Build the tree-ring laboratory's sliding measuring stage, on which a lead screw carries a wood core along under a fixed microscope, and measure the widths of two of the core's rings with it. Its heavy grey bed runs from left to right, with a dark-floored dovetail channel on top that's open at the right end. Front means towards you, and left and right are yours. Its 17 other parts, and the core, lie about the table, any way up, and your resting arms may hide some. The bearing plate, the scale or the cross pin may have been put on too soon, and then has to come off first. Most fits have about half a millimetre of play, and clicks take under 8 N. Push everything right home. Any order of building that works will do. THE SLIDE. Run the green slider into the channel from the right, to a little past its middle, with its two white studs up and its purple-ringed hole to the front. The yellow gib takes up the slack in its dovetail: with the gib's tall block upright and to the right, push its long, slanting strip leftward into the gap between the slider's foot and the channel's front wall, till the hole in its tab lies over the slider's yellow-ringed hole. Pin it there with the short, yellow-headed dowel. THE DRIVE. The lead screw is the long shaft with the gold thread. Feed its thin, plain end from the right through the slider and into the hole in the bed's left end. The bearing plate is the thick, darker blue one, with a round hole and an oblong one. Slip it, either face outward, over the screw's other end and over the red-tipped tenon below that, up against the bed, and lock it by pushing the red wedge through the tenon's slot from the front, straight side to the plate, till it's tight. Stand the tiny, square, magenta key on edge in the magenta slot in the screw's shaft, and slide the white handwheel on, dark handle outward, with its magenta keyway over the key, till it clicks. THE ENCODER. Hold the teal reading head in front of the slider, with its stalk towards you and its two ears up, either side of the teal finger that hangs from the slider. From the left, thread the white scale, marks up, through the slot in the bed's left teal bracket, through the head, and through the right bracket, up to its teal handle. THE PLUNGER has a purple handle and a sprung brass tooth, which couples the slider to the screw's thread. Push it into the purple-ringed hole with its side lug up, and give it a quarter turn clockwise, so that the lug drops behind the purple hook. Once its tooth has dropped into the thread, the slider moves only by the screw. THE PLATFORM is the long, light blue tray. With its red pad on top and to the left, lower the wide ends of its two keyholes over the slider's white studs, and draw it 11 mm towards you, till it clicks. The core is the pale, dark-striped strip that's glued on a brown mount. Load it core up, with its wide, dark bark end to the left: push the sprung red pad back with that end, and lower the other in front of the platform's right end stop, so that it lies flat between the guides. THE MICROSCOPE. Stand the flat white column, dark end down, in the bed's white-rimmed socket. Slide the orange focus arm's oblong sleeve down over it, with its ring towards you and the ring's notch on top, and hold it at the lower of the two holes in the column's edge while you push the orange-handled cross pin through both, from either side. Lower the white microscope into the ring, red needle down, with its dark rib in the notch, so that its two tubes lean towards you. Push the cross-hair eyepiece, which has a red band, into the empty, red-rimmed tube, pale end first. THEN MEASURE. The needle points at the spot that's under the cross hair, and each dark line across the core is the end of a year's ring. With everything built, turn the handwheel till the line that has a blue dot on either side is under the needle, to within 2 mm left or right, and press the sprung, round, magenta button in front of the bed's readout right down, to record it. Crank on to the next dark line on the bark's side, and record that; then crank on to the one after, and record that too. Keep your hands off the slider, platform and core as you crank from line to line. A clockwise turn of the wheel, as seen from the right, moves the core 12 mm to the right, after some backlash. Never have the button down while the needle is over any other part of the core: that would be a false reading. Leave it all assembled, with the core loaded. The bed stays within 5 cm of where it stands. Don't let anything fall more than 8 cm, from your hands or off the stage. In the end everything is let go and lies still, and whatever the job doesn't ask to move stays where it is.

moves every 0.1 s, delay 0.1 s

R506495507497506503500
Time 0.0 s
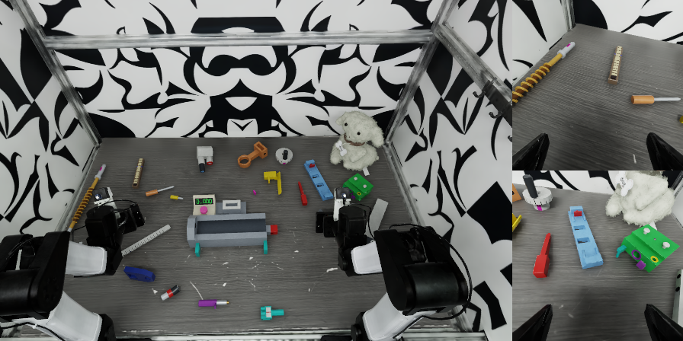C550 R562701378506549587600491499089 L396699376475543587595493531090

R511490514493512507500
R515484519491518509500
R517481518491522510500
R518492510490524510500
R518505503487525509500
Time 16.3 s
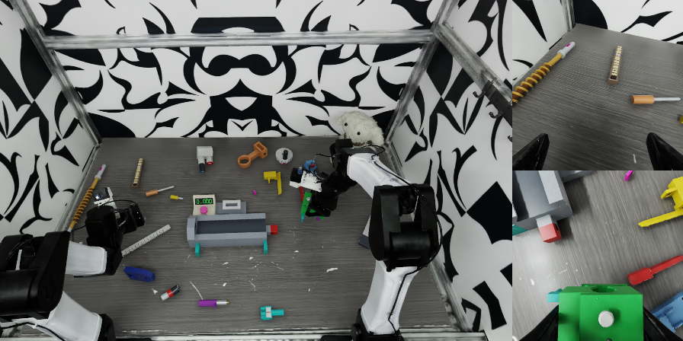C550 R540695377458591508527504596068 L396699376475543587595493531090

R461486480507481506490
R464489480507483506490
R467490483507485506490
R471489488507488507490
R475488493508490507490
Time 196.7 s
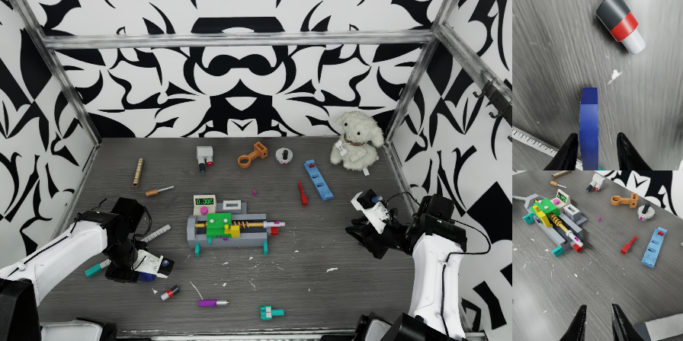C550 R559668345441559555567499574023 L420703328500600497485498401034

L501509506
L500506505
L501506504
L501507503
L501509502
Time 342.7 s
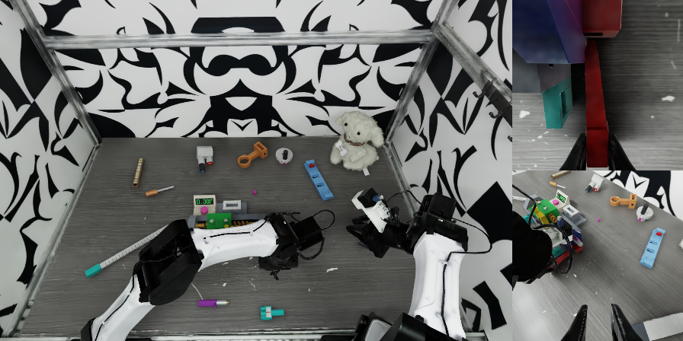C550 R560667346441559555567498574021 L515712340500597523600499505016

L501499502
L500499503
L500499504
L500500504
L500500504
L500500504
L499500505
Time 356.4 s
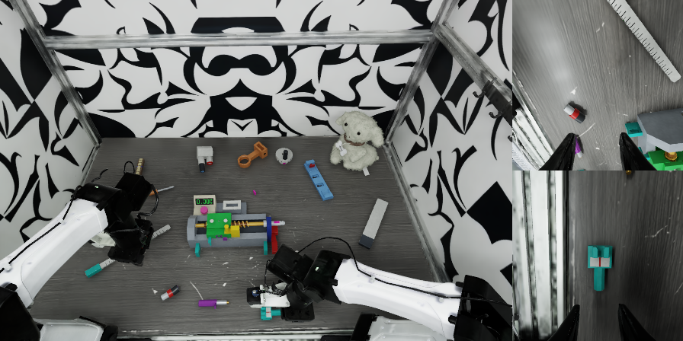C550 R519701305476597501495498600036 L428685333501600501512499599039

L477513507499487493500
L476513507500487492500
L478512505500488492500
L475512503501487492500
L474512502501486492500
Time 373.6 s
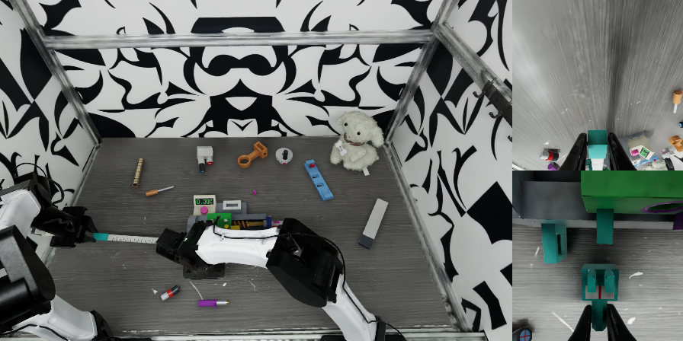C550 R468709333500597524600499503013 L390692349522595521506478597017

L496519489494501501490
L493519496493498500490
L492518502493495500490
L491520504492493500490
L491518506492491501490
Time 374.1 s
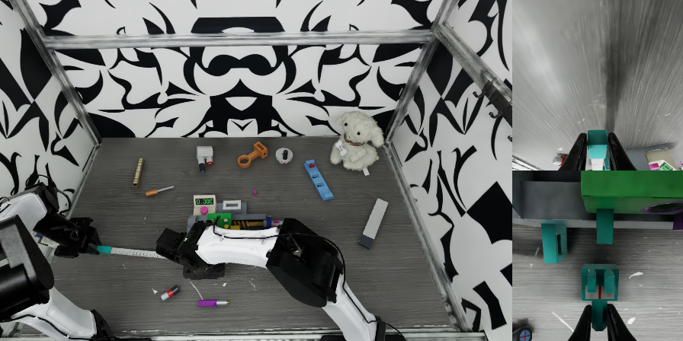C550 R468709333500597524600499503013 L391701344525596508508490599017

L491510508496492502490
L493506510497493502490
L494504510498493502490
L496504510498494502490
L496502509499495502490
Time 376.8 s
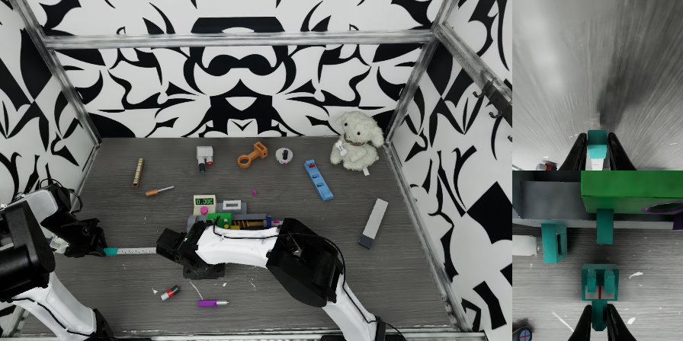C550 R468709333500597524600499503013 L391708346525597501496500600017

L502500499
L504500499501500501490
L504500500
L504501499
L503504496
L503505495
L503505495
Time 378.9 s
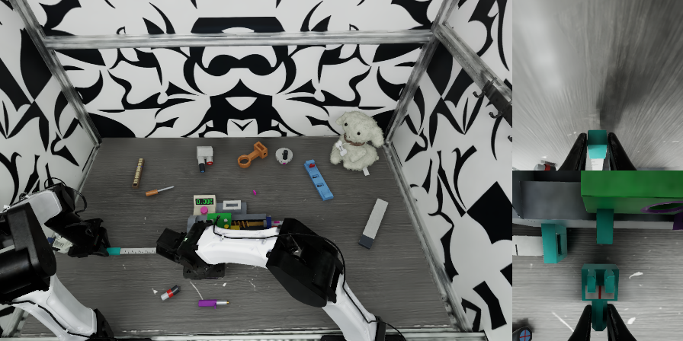C550 R468709333500597524600499503013 L394708346524597502496499600017

L505499500
L506500500
L506500500
L505501500
L503500500
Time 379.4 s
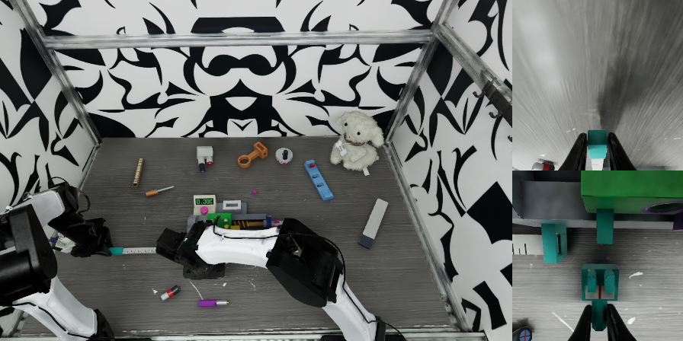C550 R468709333500597524600499503013 L396708347524597502496499600017

L501500499
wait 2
R500500503
R500500506
R500500509
R499500510
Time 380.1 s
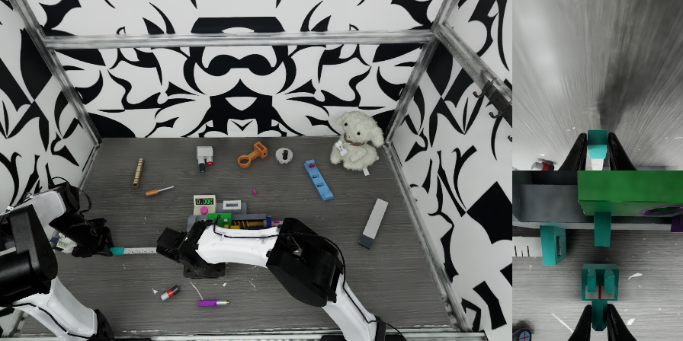C550 R468709334501597524600499503013 L396708346524597502496499600017

R498500508
R496500508
R495500509
R494499508
R495499506
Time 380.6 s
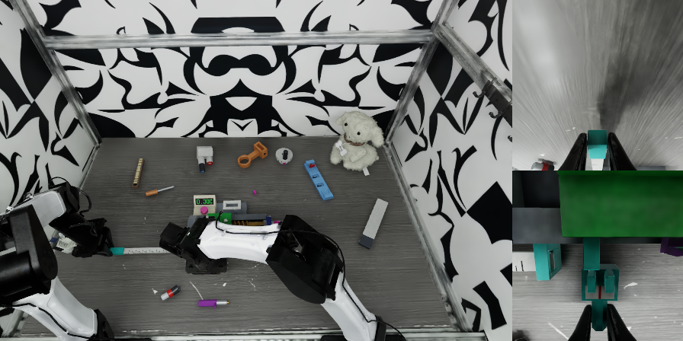C550 R469709336501597524600498502013 L396708346524597502496499600017

R495499503
R495499502
R495499502
R495499502
R496499501
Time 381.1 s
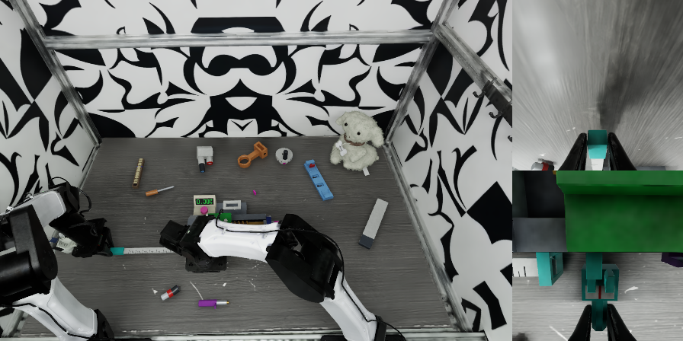C550 R468709338501597524600499502013 L396708346524597502496499600017

hold
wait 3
R501500500
R500500501
R500500502
R500500503
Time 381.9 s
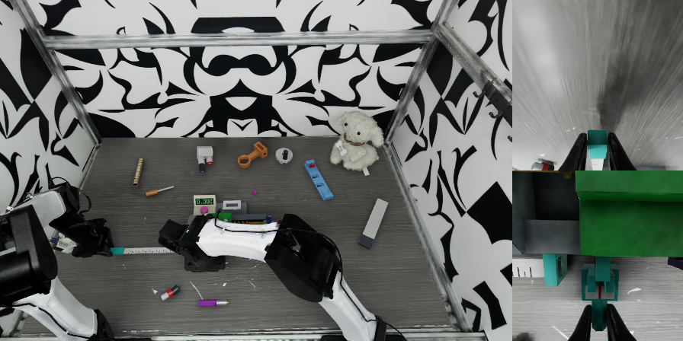C550 R468709338500597524600499503013 L396708346524597502496499600017

R501500504
R501500504
R501500505
R500500505
R500500506
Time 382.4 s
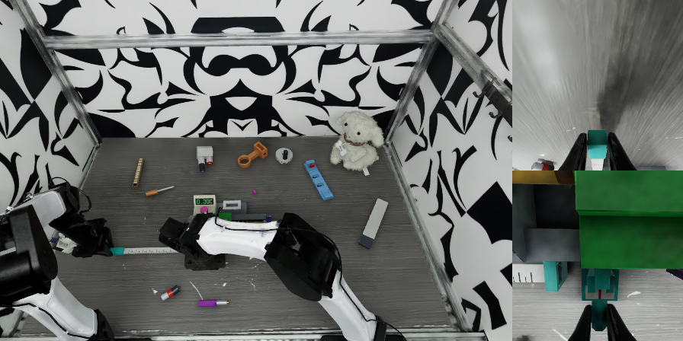C550 R468709339500597524600499503013 L396708346524597502496499600017

R500500506
R500500504
R500500502
hold
hold
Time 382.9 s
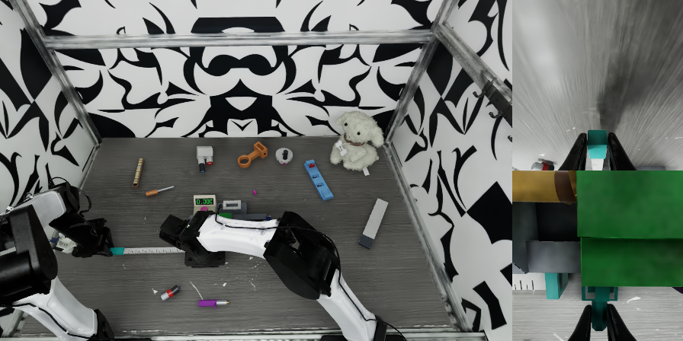C550 R467709341500597524600499503013 L396708346524597502496499600017

hold
L502500500
L504500500
L506501500
L508501500
L508501501
L508500501
L507500501
L506500501
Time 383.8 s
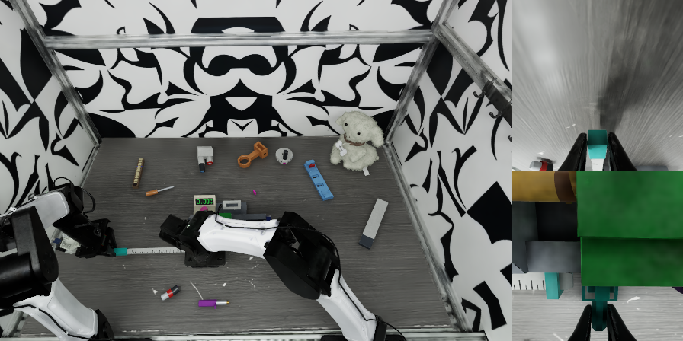C550 R467709341500597524600499503013 L399708346524597502495499600017

L505500501
L505501501
L504500501
L504500501
L504500501
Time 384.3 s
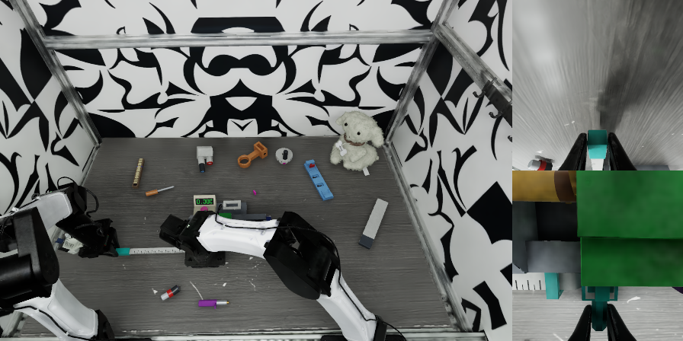C550 R467709341500597524600499503013 L400708346524597502495499600017

L505500501
L505500501
L506501501
L506501501
L506501501
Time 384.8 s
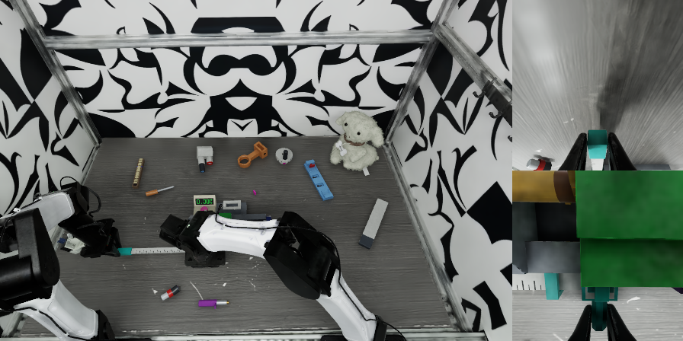C550 R468709341500597524600499503013 L402708346524597502495499600017

L505500501
L503501501
L502500501
hold
L503500501
L504500500
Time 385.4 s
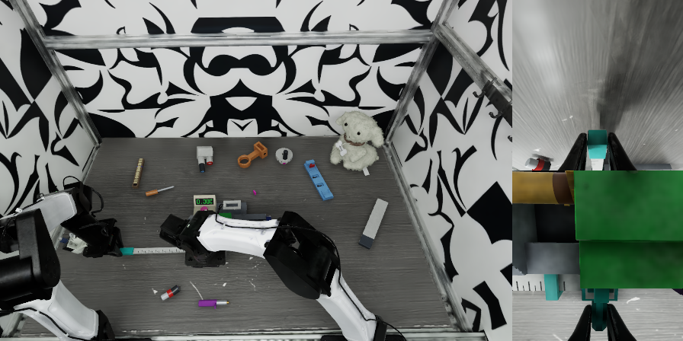C550 R468709341500597524600499503013 L403708346524597502495499600017

L505500500
L505500500
L506501500
L506501500
L506501500
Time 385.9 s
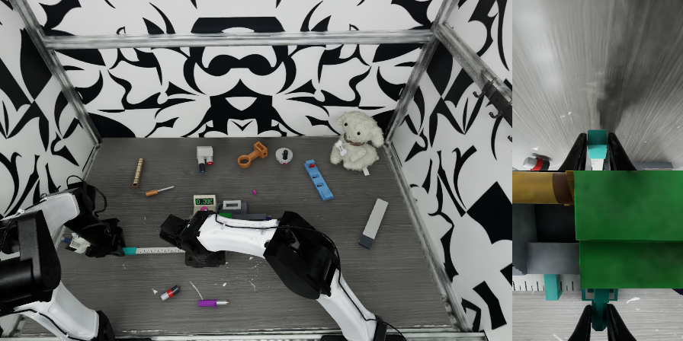C550 R468709341500597524600499503013 L405708347524597502496499600017

L506501500
L507500500
L507500500
L506500500
L506501500
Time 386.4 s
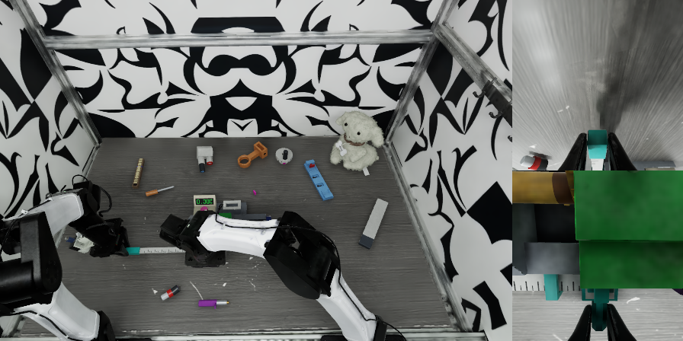C550 R468709341500597524600499503013 L408708347524597502496499600017

L504501500
L502501500
hold
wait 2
R501500500500500500515
R500500500500500500515
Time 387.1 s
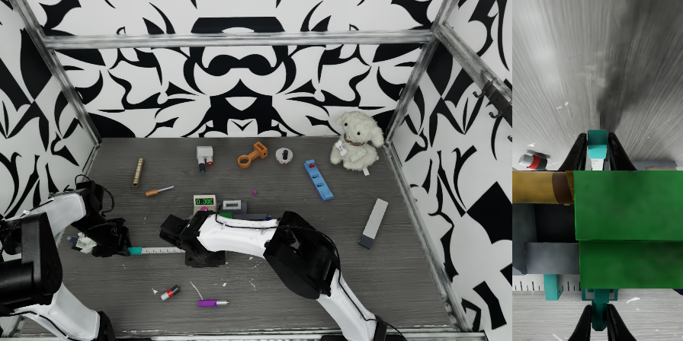C550 R468709341500597524600499503014 L409708347524597502496499600017

R500500500500500500513
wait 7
R500493497
R499486493
R503478495
R508471498499500501500
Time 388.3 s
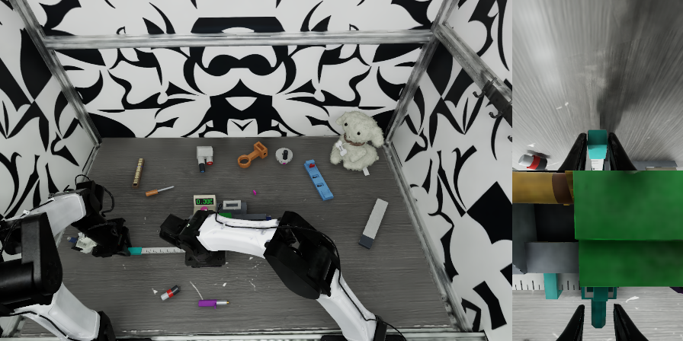C550 R468708341501597524600498503027 L409708347524597502496499600017

R516465500497498501500
R523457502496496503500
R532447504495494505500
R542443504493492506500
R552447500492489505500
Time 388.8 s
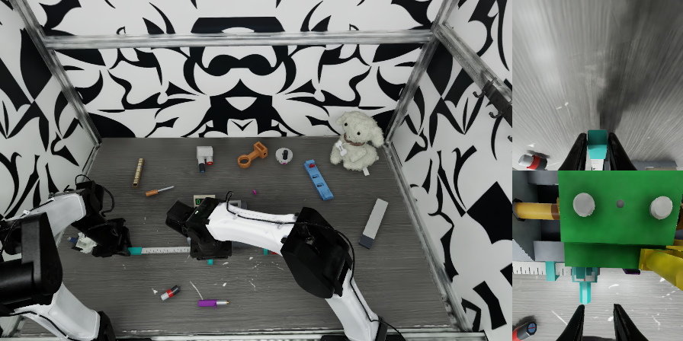C550 R472700342499598520600500506027 L409708347524597502496499600017

R555452497490487505500
R553465497491486505500
R548475499492486505500
R544483499493486506500
R542485499495486507500
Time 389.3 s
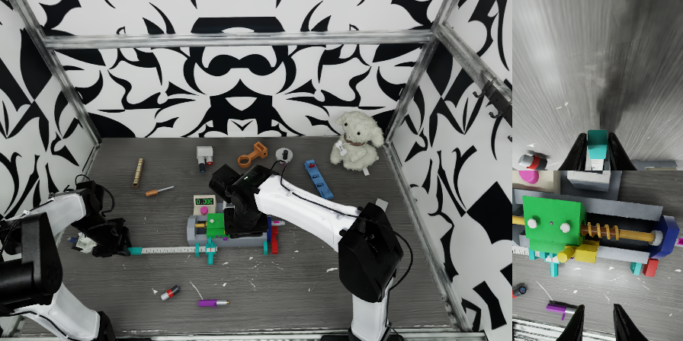C550 R494682347490599511598509515027 L409708347524597502496499600017

R541483498497486509500
R541481498498486510500
R539480496500486512500
R539482494501485512500
R538483491502485513500
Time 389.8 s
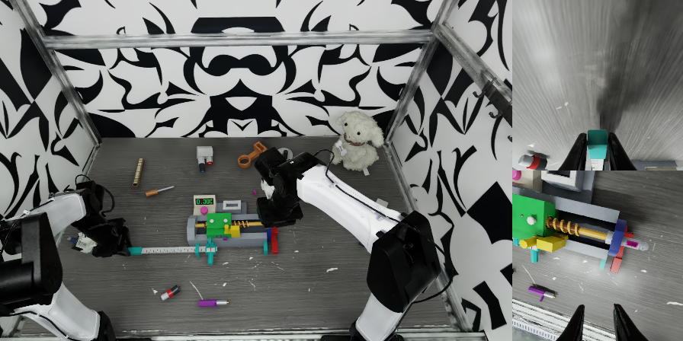C550 R510678351481598506596517524027 L409708347524597502496499600017

R537483489505484514500
R536483486507484515500
R532484485508484514500
R530483483512483515500
R529483482514483515500
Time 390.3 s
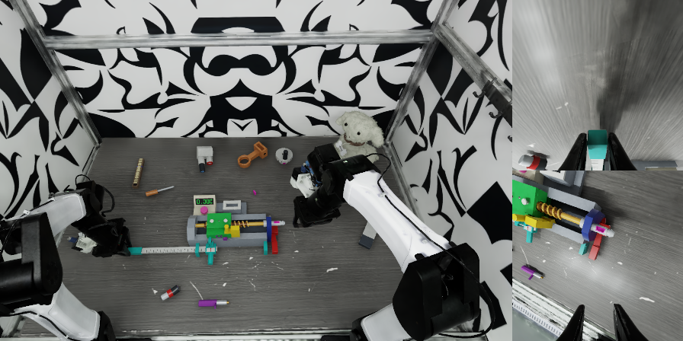C550 R530672349466594509589528536027 L409708347524597502496499600017

R520487482512485513500
R518485482516485513500
R518487481518485513500
R519487478522486512500
R518485479525486511500
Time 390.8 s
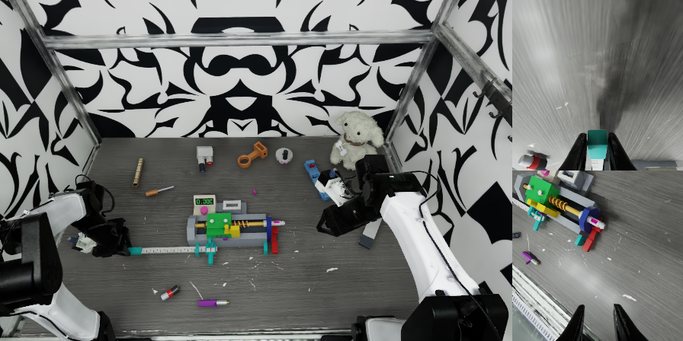C550 R544668344454586520581532550027 L409708347524597502496499600017

R512488485527486509500
R510491491528486508500
R509496500527487506500
R507497507526488505500
R505497510523490503500
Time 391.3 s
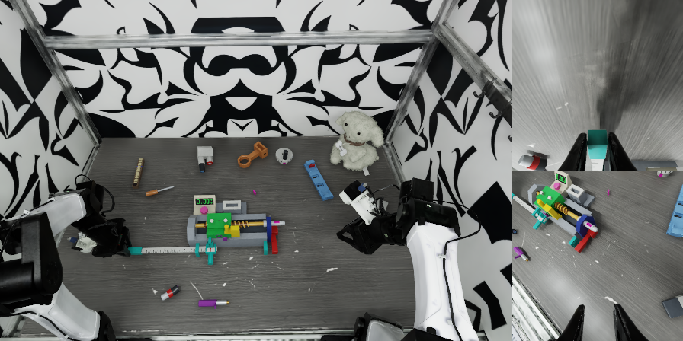C550 R553667340447576537575522563027 L409708347523597502496499600017

R500495508518492503500
R499494507516493502500
R500495505515494503500
R501496504514496503500
R501497503513496503500
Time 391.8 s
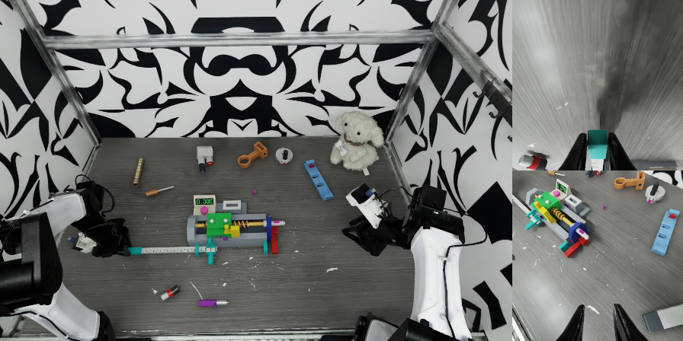C550 R558668344444568548570508571027 L409708347523597502496499600017

R500496503513496502500
R501495503513496502500
R499495502511497502500
R496495501508497503500
R494495500506497503500
